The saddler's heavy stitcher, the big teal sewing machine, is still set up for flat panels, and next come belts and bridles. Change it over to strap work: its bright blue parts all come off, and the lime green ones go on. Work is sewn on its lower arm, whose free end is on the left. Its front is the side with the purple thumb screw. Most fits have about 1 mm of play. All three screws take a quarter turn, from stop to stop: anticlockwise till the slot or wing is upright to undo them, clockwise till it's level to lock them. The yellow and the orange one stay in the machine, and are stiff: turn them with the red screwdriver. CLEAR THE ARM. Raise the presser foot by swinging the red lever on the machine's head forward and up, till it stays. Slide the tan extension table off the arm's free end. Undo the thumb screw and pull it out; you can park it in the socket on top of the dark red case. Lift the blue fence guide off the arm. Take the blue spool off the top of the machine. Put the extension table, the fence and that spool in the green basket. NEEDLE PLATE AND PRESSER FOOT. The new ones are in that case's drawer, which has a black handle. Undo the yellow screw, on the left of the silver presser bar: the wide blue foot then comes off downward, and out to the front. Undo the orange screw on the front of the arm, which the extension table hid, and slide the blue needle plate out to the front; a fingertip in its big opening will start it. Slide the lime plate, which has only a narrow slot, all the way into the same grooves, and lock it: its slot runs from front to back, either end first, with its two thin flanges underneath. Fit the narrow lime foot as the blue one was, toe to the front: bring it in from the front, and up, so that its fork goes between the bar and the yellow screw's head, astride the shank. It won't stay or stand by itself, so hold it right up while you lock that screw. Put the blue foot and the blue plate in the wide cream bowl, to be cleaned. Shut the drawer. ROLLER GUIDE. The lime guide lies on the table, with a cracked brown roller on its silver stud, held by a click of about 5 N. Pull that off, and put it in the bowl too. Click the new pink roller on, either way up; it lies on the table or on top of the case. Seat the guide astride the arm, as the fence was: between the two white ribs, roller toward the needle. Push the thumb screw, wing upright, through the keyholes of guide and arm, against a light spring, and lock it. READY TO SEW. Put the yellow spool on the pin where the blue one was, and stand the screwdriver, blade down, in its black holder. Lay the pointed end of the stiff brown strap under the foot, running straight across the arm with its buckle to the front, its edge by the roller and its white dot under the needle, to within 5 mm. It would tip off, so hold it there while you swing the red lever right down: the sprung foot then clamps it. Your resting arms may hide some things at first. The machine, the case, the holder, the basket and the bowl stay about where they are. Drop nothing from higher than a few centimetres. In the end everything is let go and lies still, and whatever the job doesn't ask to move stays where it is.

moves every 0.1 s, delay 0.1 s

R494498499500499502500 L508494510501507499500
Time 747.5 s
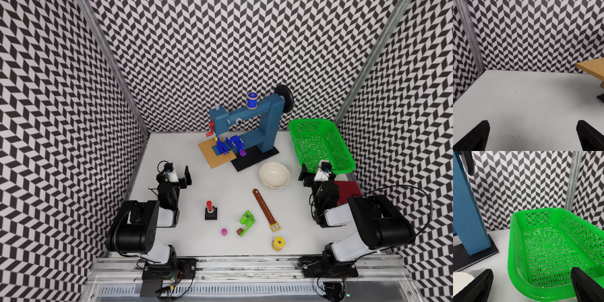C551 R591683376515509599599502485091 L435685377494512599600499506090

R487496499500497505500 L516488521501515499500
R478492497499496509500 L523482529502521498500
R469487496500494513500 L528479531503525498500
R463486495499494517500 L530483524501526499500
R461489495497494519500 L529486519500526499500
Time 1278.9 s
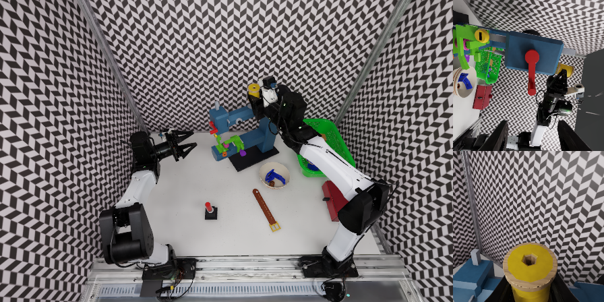C551 R518605408450499587587490549039 L463638379588499547492401514051

R500510527490503503490
R500506530492503504490
R501508528493503503490 L500502501
R501510523494502502490 L500502501
R500508518495501501490 L500502501
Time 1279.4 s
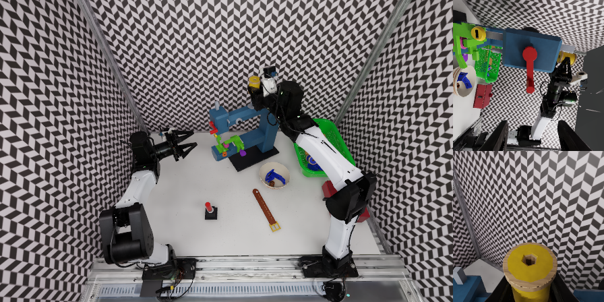C551 R519604416453502588588498547039 L463638378589499546492401513051

R499511514496501501490 L499502501
R499514511496501501490 L500502501
R498518510497501500490 L500502501
R498520511497501500490 L500502501
R498523512 L499502501
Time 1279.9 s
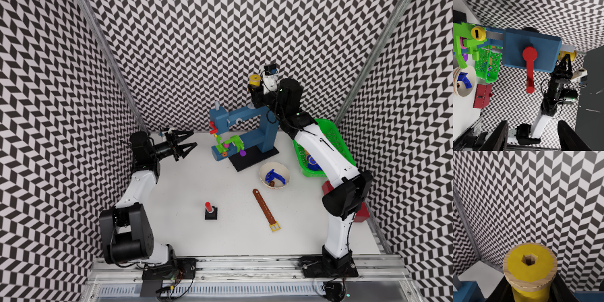C551 R519606418454503589589500546039 L463638378589499546492401513051

R499519511 L500502501
R499514510
R499510509
R499508508
R498509508
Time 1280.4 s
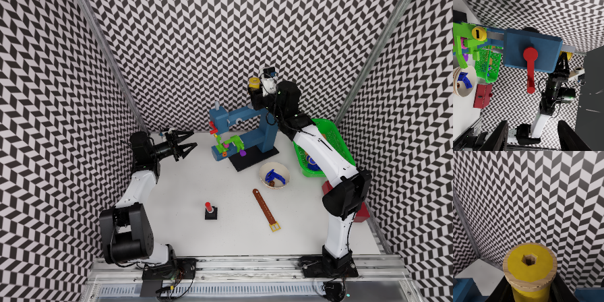C551 R519608418455504589589501546039 L463638378589499546492401514051

R498510508
R498510507
R499509506
R500504503
hold
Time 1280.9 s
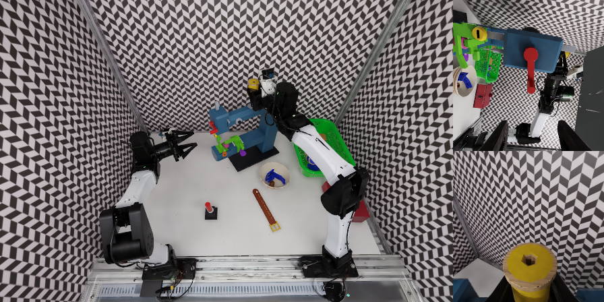C551 R519611420455505589589501545039 L463638378589499546492401514051

R500498499
R500498499
R500498499
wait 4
R500502499
R499505499
R499507499
R500507499
R500503498
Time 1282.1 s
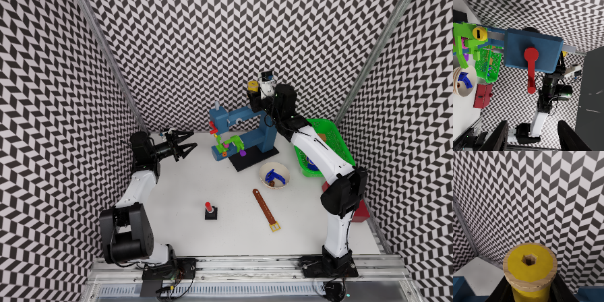C551 R519615421455507589589501545039 L463638378589499546492401514051

R501500497
R501496496
R501497495
R501497495
R501497495
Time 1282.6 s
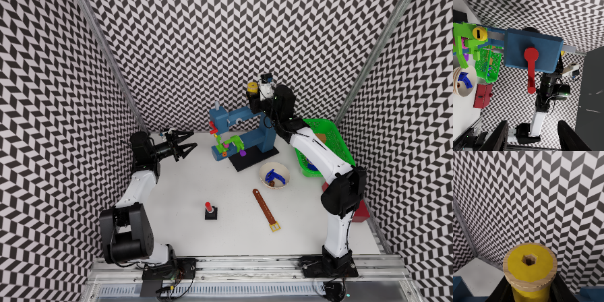C551 R518615422455504589589501545039 L463638378589499546492401514051

R501497495
R501498495
R501498495
R501498495
R501497496
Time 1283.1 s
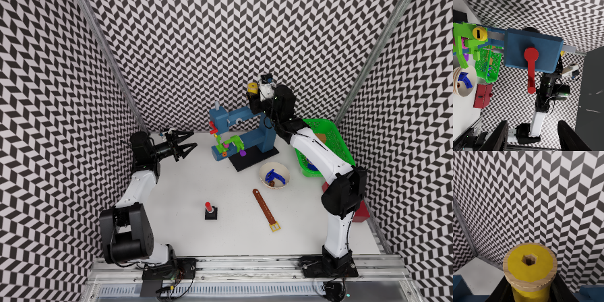C551 R519616421455505589589501545039 L463638378589499546492401514051

R501496497
R501495498
R501495498
R501494499
R501494499
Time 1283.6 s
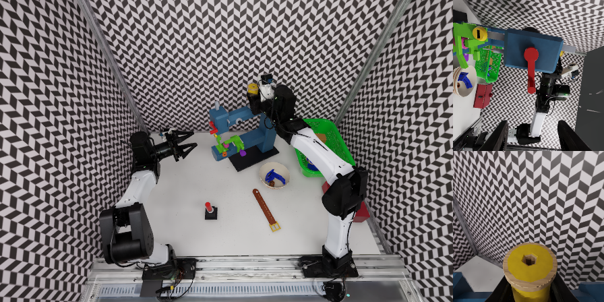C551 R519616421455506589589501545039 L463638378589499546492401514051

R500496499
R500497500
R500497500
R500497500
R500497500
R500497500
R500498500
R500498500
R500498500
R500498500
R500497500
R500500500
R500503500
R500506500
R500510500
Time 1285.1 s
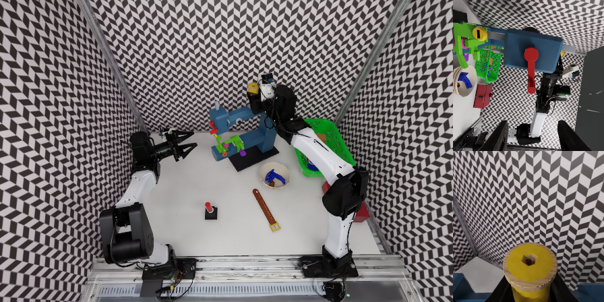C551 R519615420455504589589501545039 L463638378589499546492401514051

R500516501
R499519501
R499521502
R499521501
R500518501
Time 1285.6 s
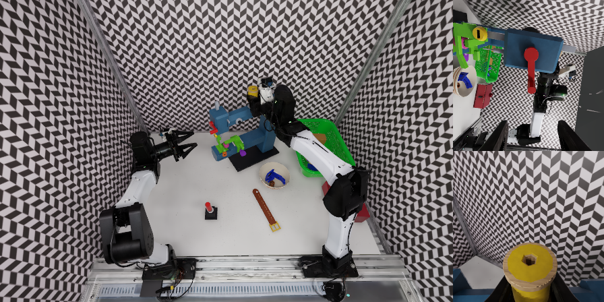C551 R519619421455505589589501545039 L463638378589499546492401514051

R500515500
R500512500
R500512499
R500513500
R500515500
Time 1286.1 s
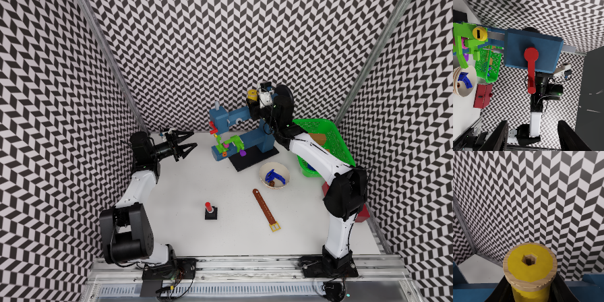C551 R519624421455505589589501545039 L463638378589499546492401514051

R500512500
R500510500
R500507500
R500507500
R501508500
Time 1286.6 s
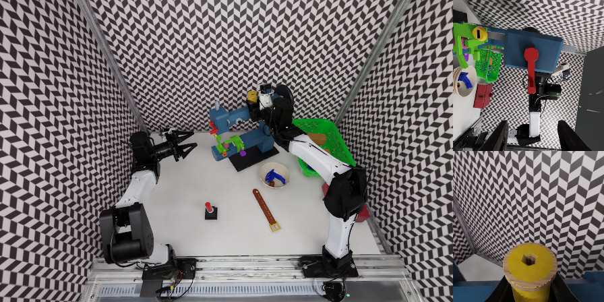C551 R519625421455504589589501545039 L463638378589499546492401514051

R500508500
R500505500
R500502500
R500502500
R500503500
R500502500
R500502500
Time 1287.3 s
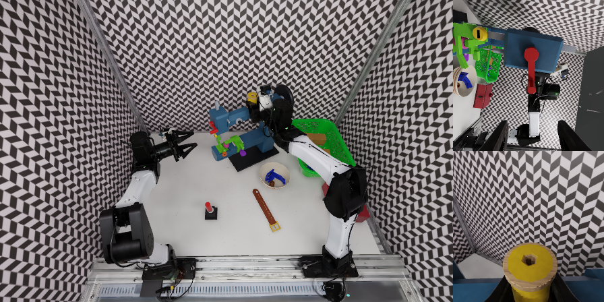C551 R519626421455504589589501545039 L463638378589499546492401514051

R500502500
R500502500
R500502500
R500502500
R500502500
R500502500
R500502500
R500502500
R500502500
R500502500
R500502500
R500502500
R500502500
hold
R500502501499499500540
R500502501499500500540
R499502500499500500536
R500499500500500500505
R500498501
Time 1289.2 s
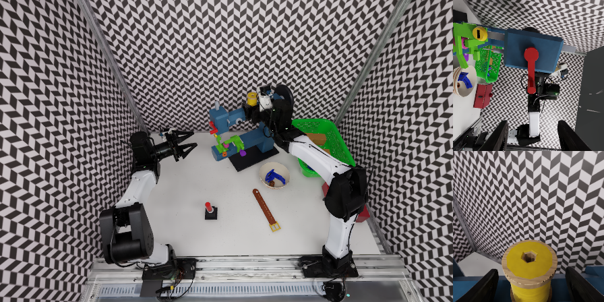C551 R519627420455506589589501545079 L463638378589499546492401514051

R500498501
R499498500
R500498500
R502496496
R504495492
R508493484
R511489478
R515485470
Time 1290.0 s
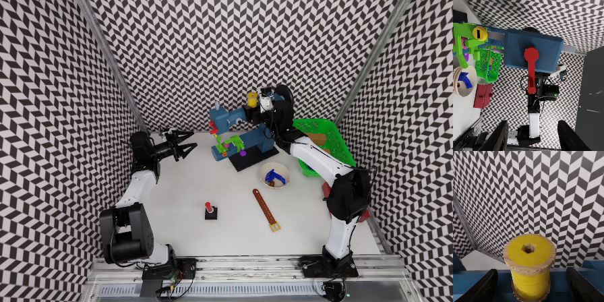C551 R521627417455507589589501545080 L463638378589499546492401514051

R518484464
R515491460500499501500
R511498460498499501500
R501514466494499500500
R493530472489498499500
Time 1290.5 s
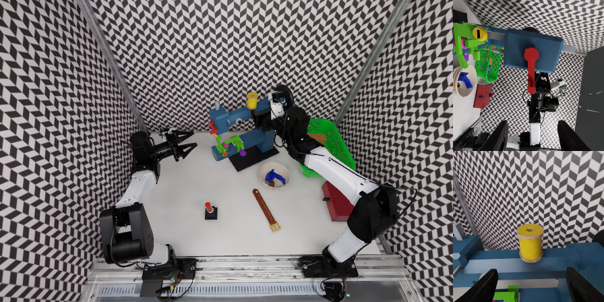C551 R528623402455507589589502545080 L463638378589499546492401514051

R486542476485498498500
R490537485488499498500
R493536484488500498500
R495534480488501498500
R494536475487500498500
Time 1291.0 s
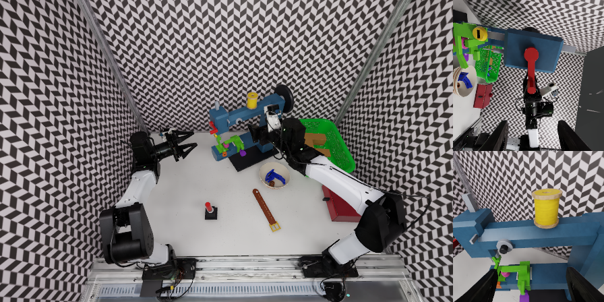C551 R523637394453521585588507547080 L463638378589499546492401514051

R495527480489500499500
R497530480489501498500
R498534478488501497500
R497540472487501496500
R497531478490501497500
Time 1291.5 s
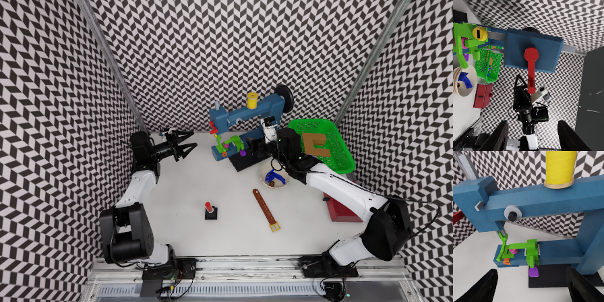C551 R521648384452535581588512547080 L463638378589499546492401514051

R500531478490501497500
R502532477489502496500
R502537472488501495500
R501529478490501496500
R503531477490501495472
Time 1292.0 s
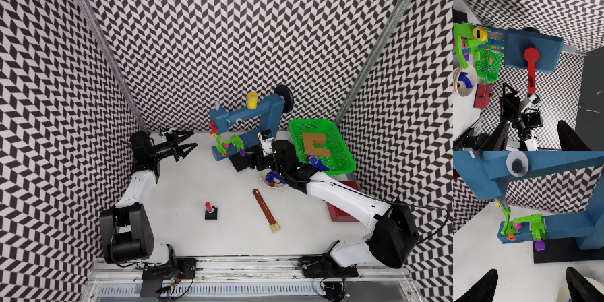C551 R521658375453545576588514546080 L463638378589499546492401514051

R506533475490502495472
R506538469488502494485
R505530476491502495500
R507529477491502494500
R510531475491502494500
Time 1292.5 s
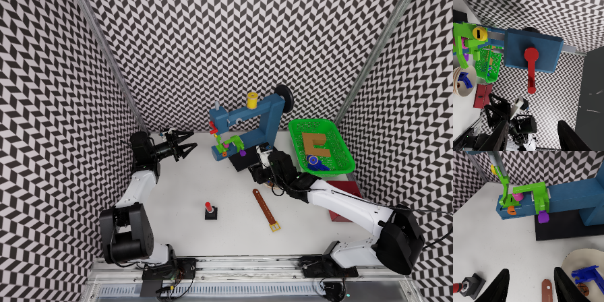C551 R522670365456557569589515543053 L463638378589499546492401514051

R512536469489502493500
R509529476491502494500
R511529476492502493500
R513530474492502492500
R516535468490502491500
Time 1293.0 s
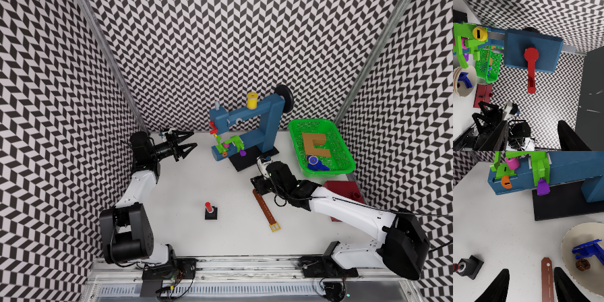C551 R525680355461567563590514541053 L463638378589499546492401514051

R513528476492502492500
R516528476492502492500
R518530474492502491500
R522534468491502489500
R517527475493502491500
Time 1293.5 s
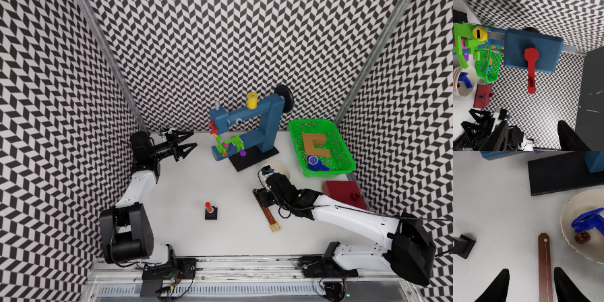C551 R530690344467576556591511540053 L463638378589499546492401514051

R519527477494502491500
R520525479494503491500
R521526478494502490500
R520524480495502491500
R516519485496502492500
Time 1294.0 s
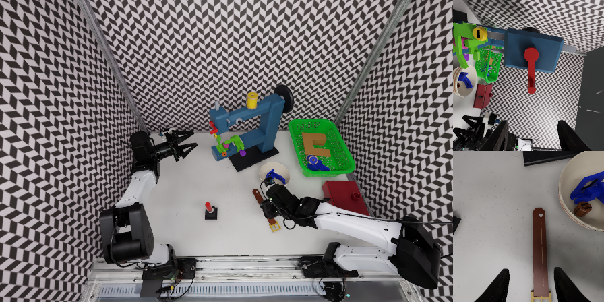C551 R535698336473582551592506538053 L463638378589499546492401514051

R513518491497502493500
R509517497498501495500
R507518499499501495500
R506518500499501495500
R504517501499501496500
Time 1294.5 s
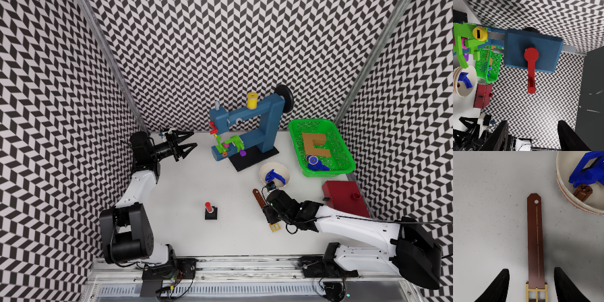C551 R537702334477584549593504537053 L463638378589499546492401514051

R504516502500501496500
R504516502500501497500
R504514502500501497500
R504511502500501497500
R503508502500500497500
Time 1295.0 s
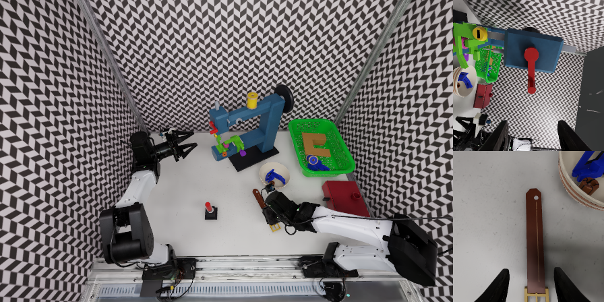C551 R537706334477584548593504537053 L463638378589499546492401514051

R504508501500500497500
R505508500499500496500
R505509500499501496500
R505507500499501496500
R504504500
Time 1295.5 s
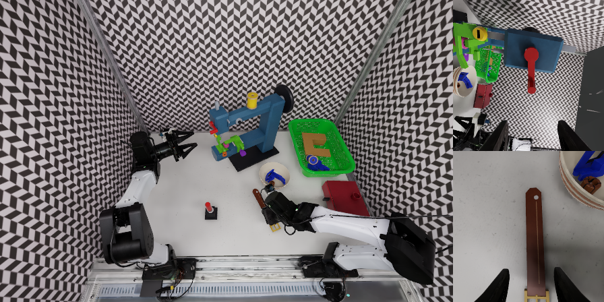C551 R537707334478585548593503537053 L463638378589499546492401514051

R503502500
R502501500
hold
hold
hold
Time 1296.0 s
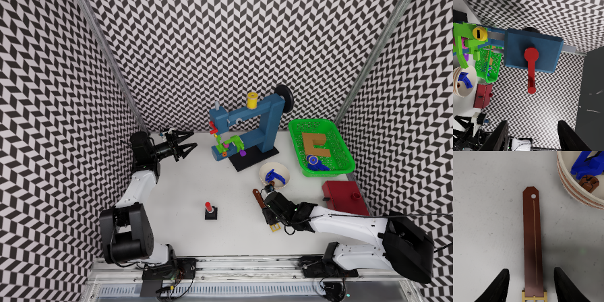C551 R538707334480585549593501536053 L463638378589499546492401514051

hold
R500508503
R499513506
R498516507
R495512508502498502500
R491507508503498503500
R490504508503498504500
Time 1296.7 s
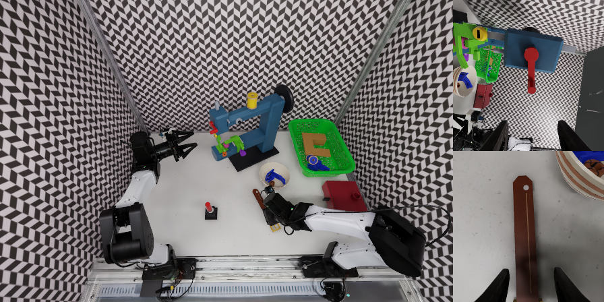C551 R540714336483586547594499535053 L463638378589499546492401514051

R490504507502498504500
R491504507502498503500
R492505506502498503500
R492504505501498503500
R493502504501498503500
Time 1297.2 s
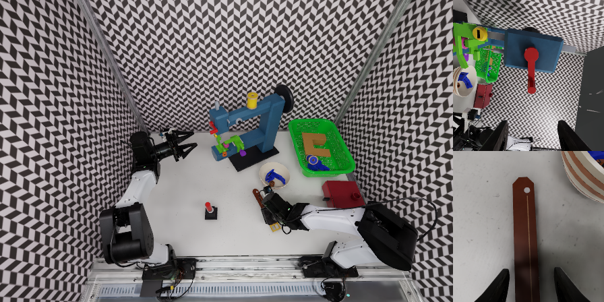C551 R539716337483586548594499535053 L463638378589499546492401514051

R493499503501498503500
R492498502501498503500
R493498501501498503500
R493498500500498503500
R494499500500498503500
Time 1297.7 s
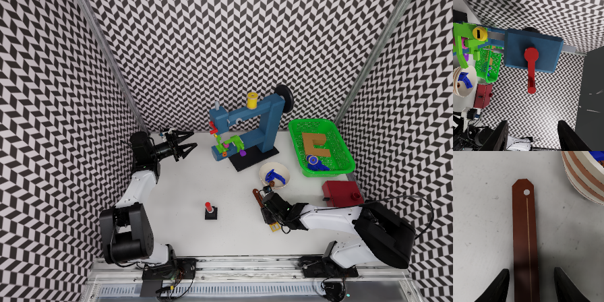C551 R538717338482585549594499535053 L463638378589499546492401514051

R495499500
R496499500
R498500500
hold
hold
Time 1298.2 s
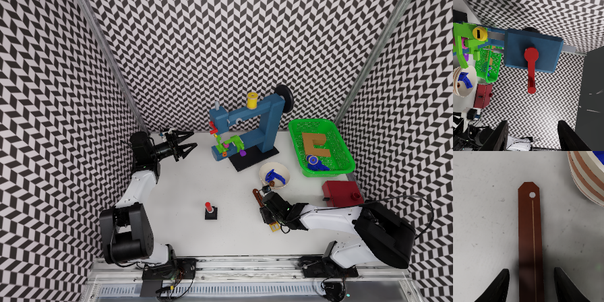C551 R537717338479585549593501537053 L463638378589499546492401514051

hold
R501503500
R501505500
R501506500
R500506500
R499505501
